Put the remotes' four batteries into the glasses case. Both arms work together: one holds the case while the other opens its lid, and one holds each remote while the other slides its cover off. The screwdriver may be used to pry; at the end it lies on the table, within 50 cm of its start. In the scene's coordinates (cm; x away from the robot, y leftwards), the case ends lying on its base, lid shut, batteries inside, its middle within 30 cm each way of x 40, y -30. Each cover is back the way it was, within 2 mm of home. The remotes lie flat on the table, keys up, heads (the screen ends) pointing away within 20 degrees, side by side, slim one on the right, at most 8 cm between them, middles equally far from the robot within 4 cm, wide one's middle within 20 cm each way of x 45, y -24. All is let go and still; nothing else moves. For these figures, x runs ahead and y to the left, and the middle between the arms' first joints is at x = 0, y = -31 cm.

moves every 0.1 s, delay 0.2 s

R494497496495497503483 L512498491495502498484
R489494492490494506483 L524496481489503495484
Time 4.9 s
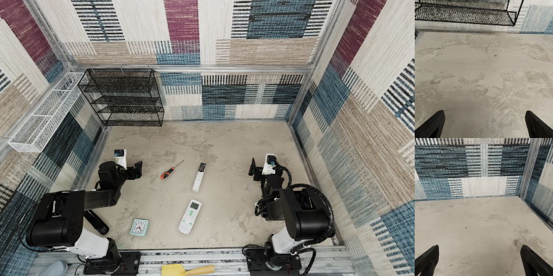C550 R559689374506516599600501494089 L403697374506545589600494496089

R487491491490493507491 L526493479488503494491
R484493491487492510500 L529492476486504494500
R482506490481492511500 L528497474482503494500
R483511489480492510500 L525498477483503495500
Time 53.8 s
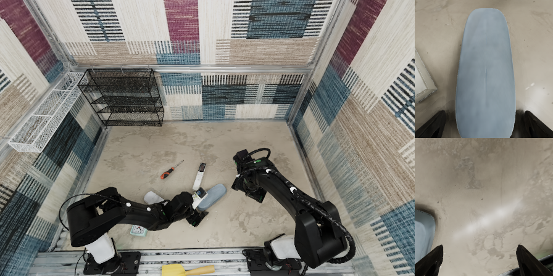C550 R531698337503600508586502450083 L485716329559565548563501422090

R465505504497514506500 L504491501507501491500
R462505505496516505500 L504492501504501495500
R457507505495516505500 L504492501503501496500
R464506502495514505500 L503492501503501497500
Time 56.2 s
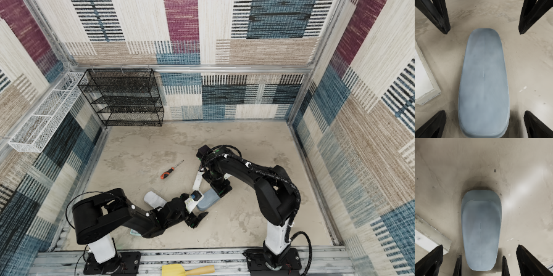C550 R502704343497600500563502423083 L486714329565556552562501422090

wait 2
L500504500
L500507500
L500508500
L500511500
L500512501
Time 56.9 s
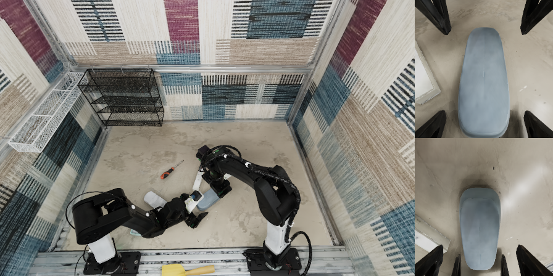C550 R502704343497600499563502423083 L486715329565556552562501422090

L501510501
L501510501
L501513500
L499514499
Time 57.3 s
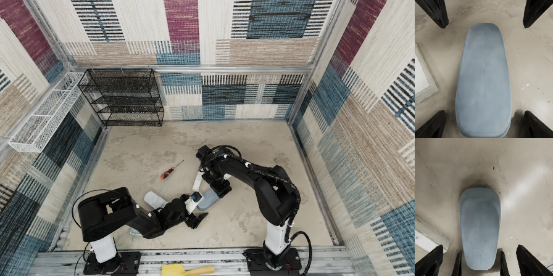C550 R502704343497600499563502423083 L486716329565555552562501422090

L498517498
L497521497498500503500
L496522497498500503500
L495522496497499504500
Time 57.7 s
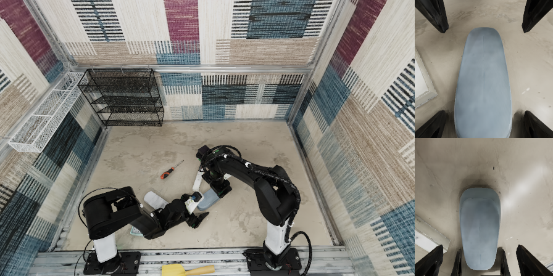C550 R502704343497600499563502423084 L487716330567552553562501421090

L500500500500500500500
L500500500500500500500
hold
hold
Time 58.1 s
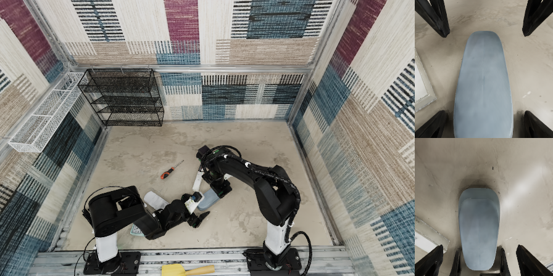C550 R502704343497600499563501423084 L488716330568550554562501421090

hold
L497501498498500502500
L495501497496499504500
L493501495495499506500
L494502496496499505500
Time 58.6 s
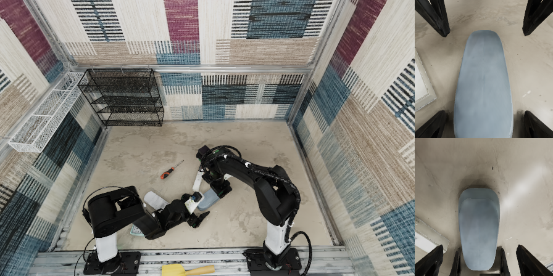C550 R502704343497600499563501423084 L487716330567552554562502421090

L495505497496499504500
L497506498497499502500
L499504499
hold
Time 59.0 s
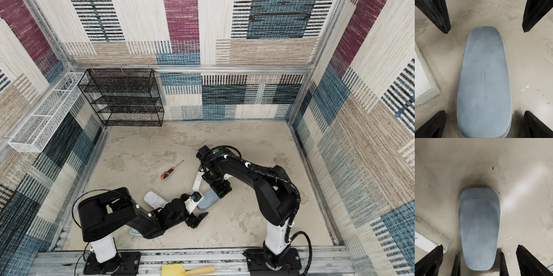C550 R502704343497600499563501423084 L486716329565556552562502421090

hold
L500500501500499500460
L500500501500500500460
L500500500500500500460
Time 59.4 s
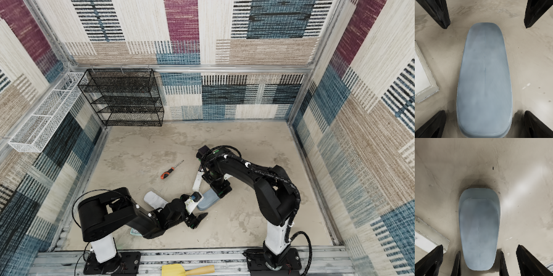C550 R502704343497600499563502423084 L486716329564556552562501422072

L501500500500500500460
L500500500500500500460
L501500500500500500460
hold
